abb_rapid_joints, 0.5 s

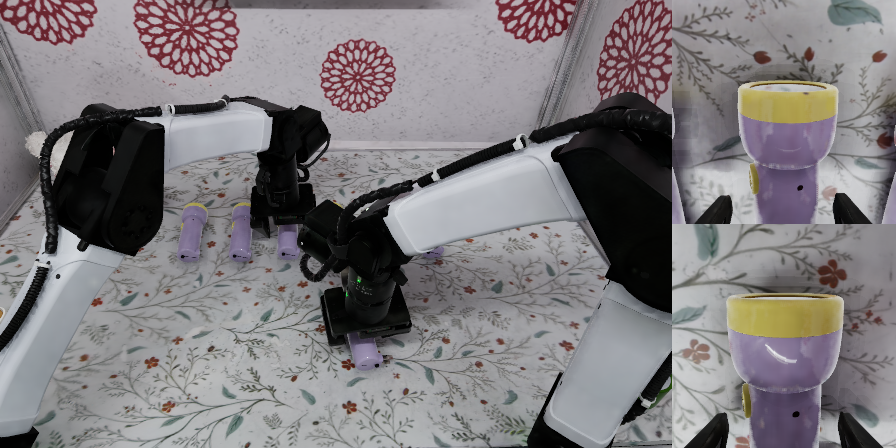R joints 48 94 51 -40 7 39, 207 -101 26, 19 2 -98, 16 -99 1, 64. L joints -36 143 125 -63 -5 -37, 432 14 32, 20 -2 -98, 2 -100 3, 63. Camera -190 -38 574, 76 -5 -65, -5 -100 1
T_ROB_R: MoveAbsJ [48.3,93.7,50.9,-39.7,6.6,39.0], vmax, fine, tool0;
T_ROB_R: g_MoveTo 64.0;
T_ROB_L: MoveAbsJ [-36.0,142.9,124.7,-62.6,-5.4,-36.8], vmax, fine, tool0;
T_ROB_L: g_MoveTo 63.5;

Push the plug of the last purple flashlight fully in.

T_ROB_R: MoveAbsJ [48.3,93.8,50.9,-39.7,6.5,39.0], vmax, fine, tool0;
T_ROB_R: g_MoveTo 0.0;
T_ROB_L: MoveAbsJ [-36.4,136.0,124.4,-67.7,-7.3,-34.0], vmax, fine, tool0;
T_ROB_L: g_MoveTo 63.7;
